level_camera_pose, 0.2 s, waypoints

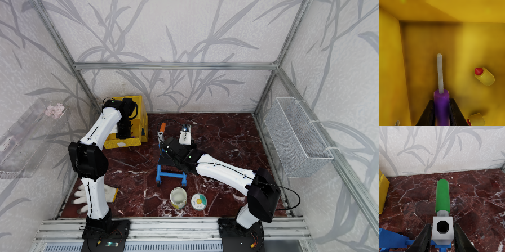R -5 663 460, 11 44 89, 99 -2 -12, 31. L -338 729 513, -22 98 3, -16 -6 99, 18. Camera 903, 1 77 64, 100 -1 0
R499666365511544589599498488031 L415682378478598503484494599018

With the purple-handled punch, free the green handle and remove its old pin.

R499666365511544589599498488019 L415682378478598503484494599011
